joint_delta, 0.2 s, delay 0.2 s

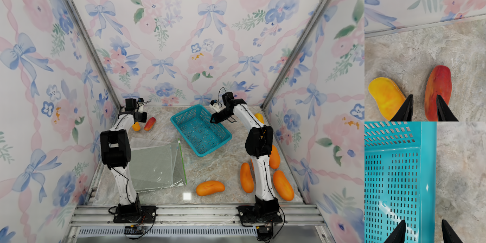R joints 11 140 131 -60 -20 -17, 538 -144 92, 26 40 -88, 56 -81 -20, 46. L joints 6 120 93 -23 10 13, 556 338 114, 66 -10 -74, -17 -99 -1, 32. Camera -113 73 882, 63 0 -78, 0 -100 0

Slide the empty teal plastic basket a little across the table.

R500500488510504511455 L500470427648647653499
